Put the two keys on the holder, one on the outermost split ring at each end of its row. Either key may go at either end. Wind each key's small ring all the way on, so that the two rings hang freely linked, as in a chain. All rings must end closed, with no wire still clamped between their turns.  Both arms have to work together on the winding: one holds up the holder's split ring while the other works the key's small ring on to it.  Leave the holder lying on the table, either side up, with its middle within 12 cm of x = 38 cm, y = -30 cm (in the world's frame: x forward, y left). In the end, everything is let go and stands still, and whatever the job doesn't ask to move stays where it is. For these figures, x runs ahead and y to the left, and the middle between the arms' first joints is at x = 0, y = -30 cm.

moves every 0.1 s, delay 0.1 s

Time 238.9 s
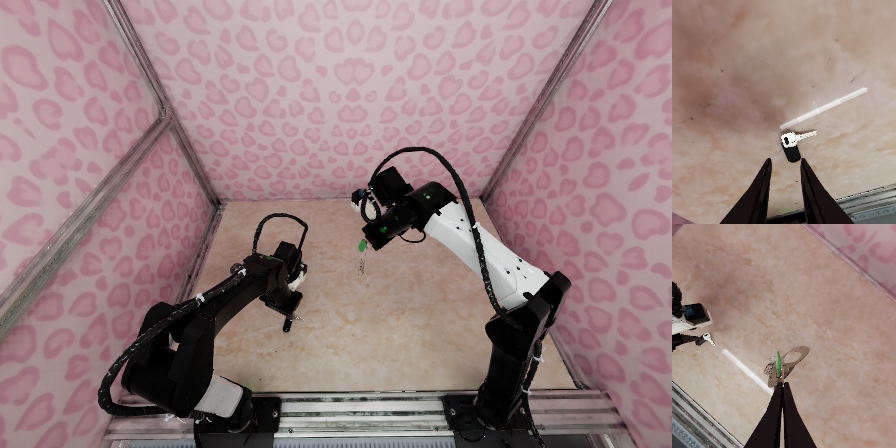C550 R521640360471590533575500566002 L461686329503600502590498456030

R500510492495498497499 L501503500497500502500
R500511491495498497499 L501503499497500502500
R500510492495498498499 L500503499497500502500
R500508494496499499499 L500502499
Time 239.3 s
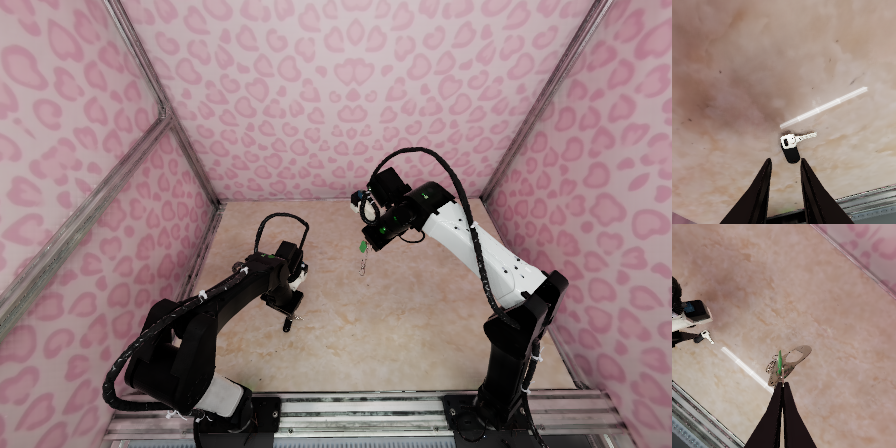C550 R521642359472591531575500566002 L461687329502600500590498456030

R500506496
R500504497
R500502498
R500502498
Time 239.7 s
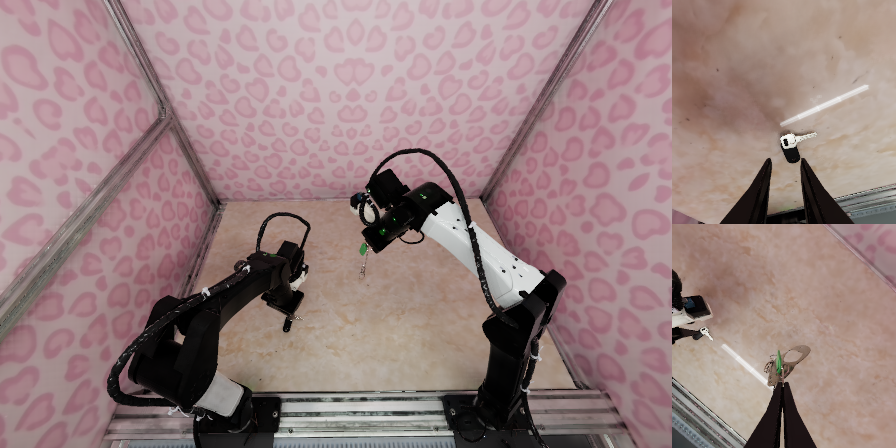C550 R521642359473591530575500567002 L461687329501600499590498456030

R499502499
R499502499
R500502499
R500502499
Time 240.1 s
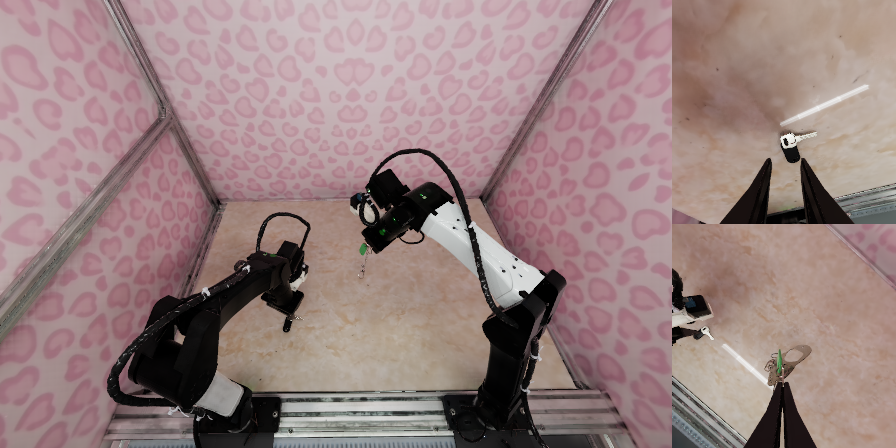C550 R521642358473592529574501567002 L461687329501600499590498456030

hold
hold
hold
hold
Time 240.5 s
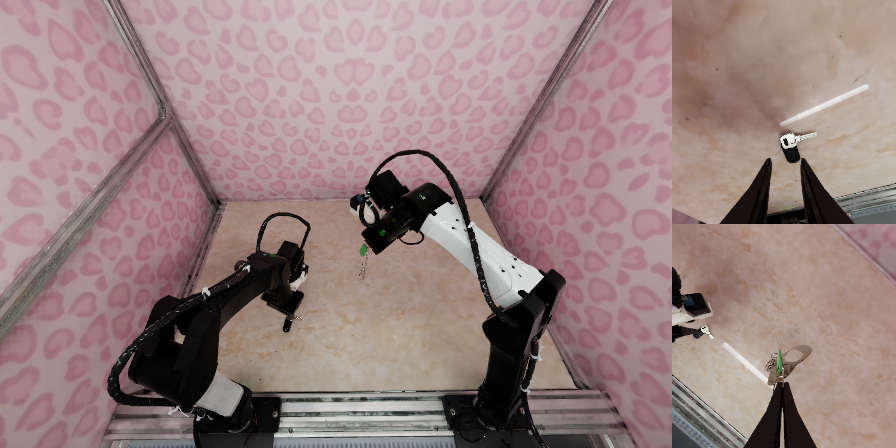C550 R521643358473592529574501567002 L461687329501600499590498456030

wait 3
R501514501 L500502500
R503529501 L500504500
R504533501 L500506500
R509522504505500503499 L500508500
R513510509509500506499 L500509499
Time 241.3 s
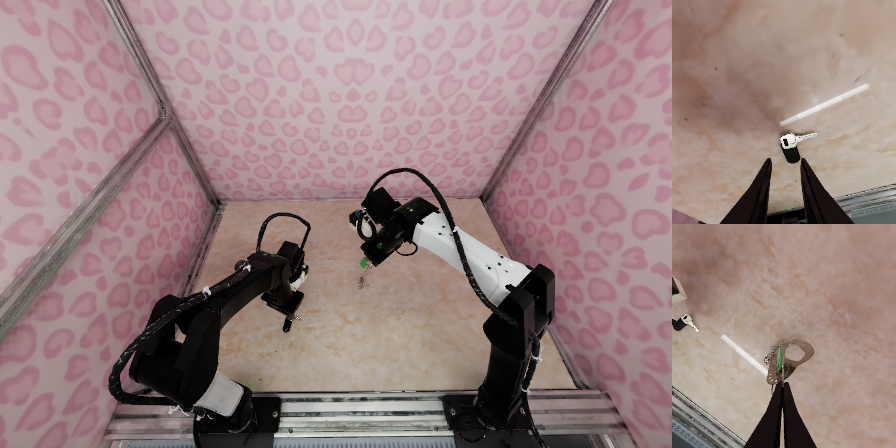C550 R522659356477595522574502567002 L461688329501600499590498456030

R515506508508500505499 L500510498
R525500512508500505499 L500511496
R532497513508499505499 L499513496
R533495509507499504499 L499512496
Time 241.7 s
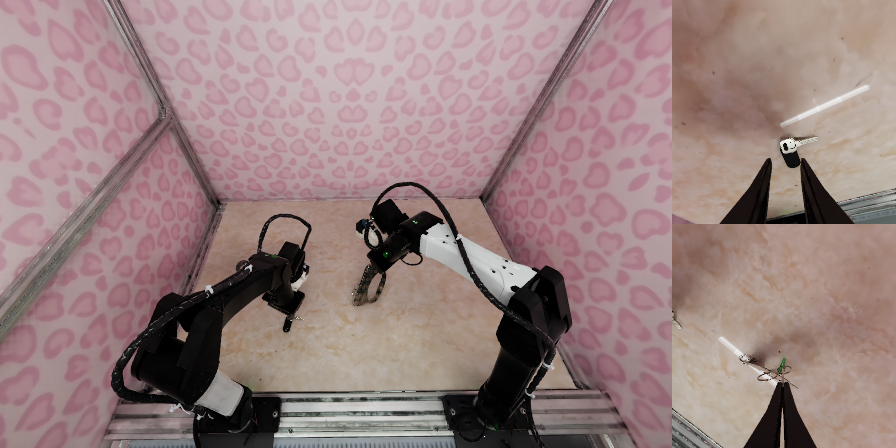C550 R530666356476594524575502566001 L462689329501600499590498456030

R534497507506498503499 L499512496
R532502506506497503499 L499511496
R532506504505497502499 L499511496
R532512504505497502499 L499510496
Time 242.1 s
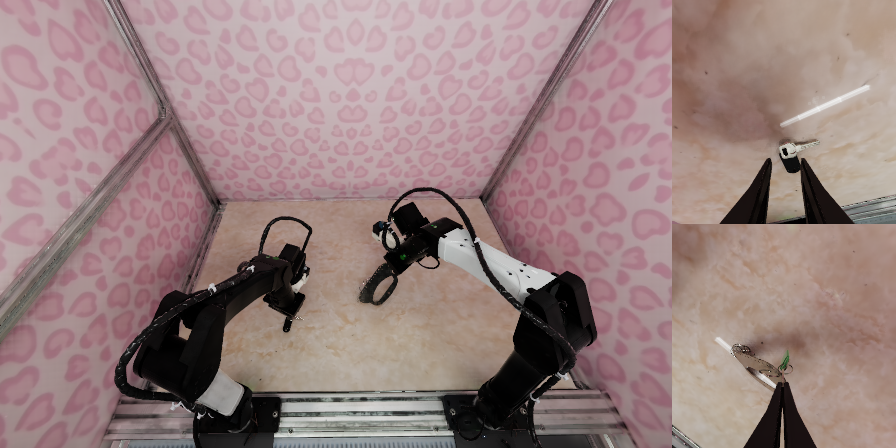C550 R543672356475594525576503565001 L462691329501600499590498456030

R529515505506497502499 L499508496
R526516505506497502499 L498506496
R525518507506497502499 L498506496
R523518508506497503499 L498506496
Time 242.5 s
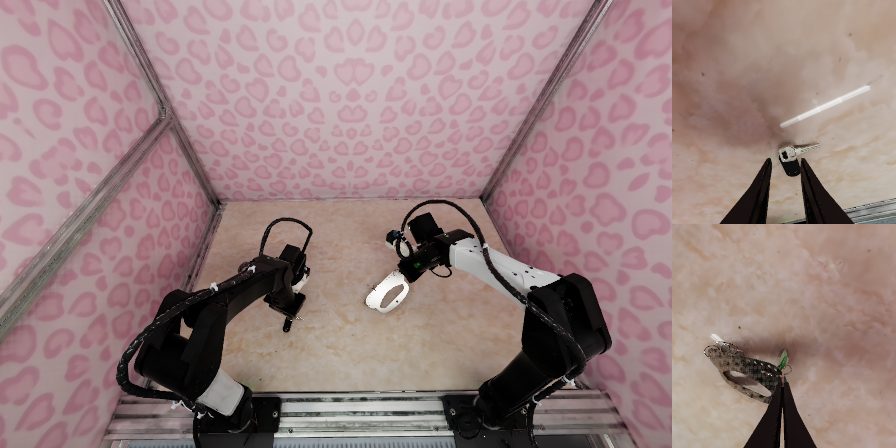C550 R551680356475594524576503565001 L462692329502600500590498456030

R520516508506497503499 L498504496
R518514507506497502499 L499502498
R515510508506497502499
R513509507505497501499
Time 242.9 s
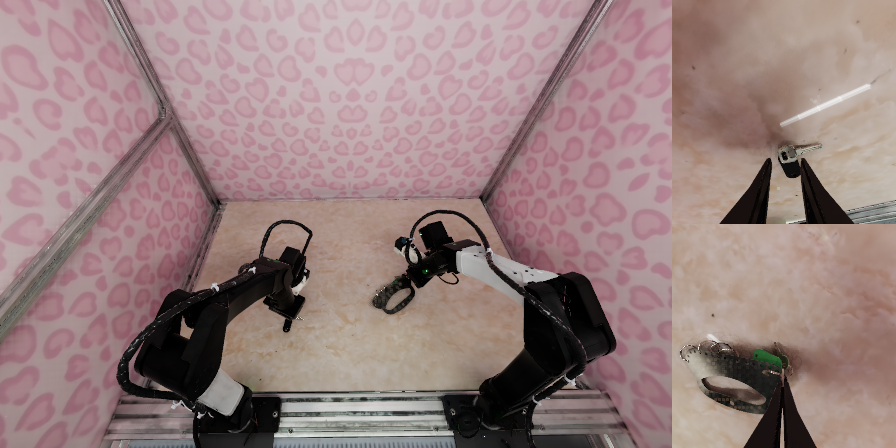C550 R558688356473593527575502566001 L461693328501600499590498456030

R511507506504498501499
R511507505503498501499
R510506503
R511506502
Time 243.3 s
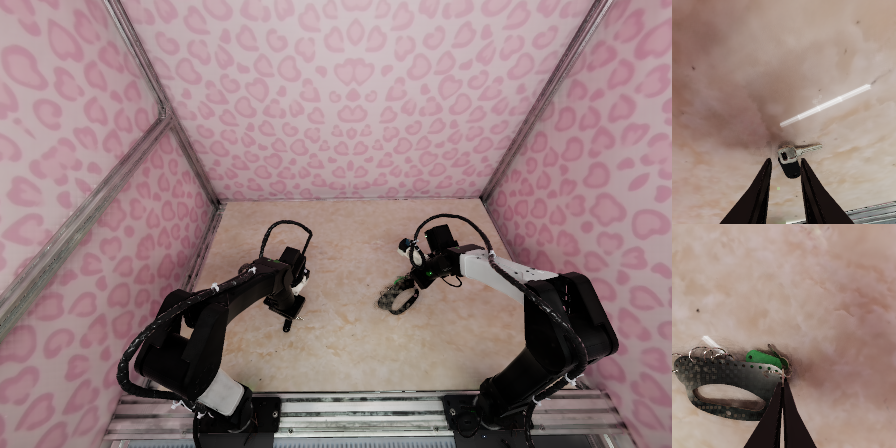C550 R560689357473592529575501566001 L461693328501600499590498456030

R511507501
R510507500
R511508500
R509507500
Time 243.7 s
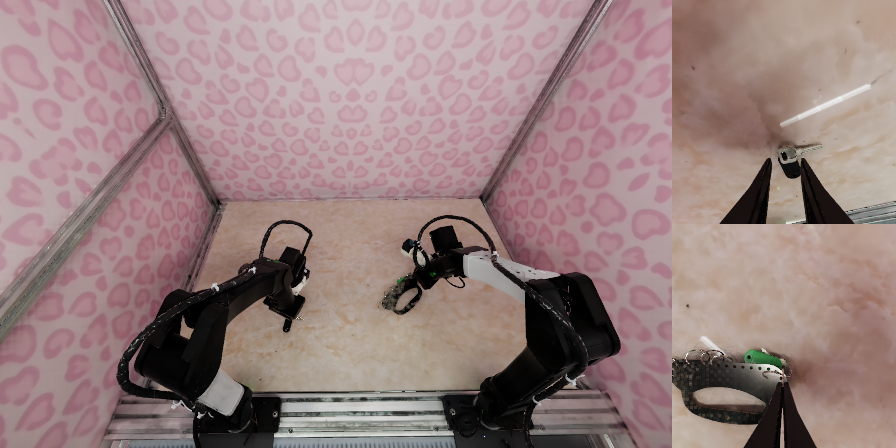C550 R563690358472591530575501566001 L461693328501600499590498456030

R506506499
R504505499
R503505498
R504505498
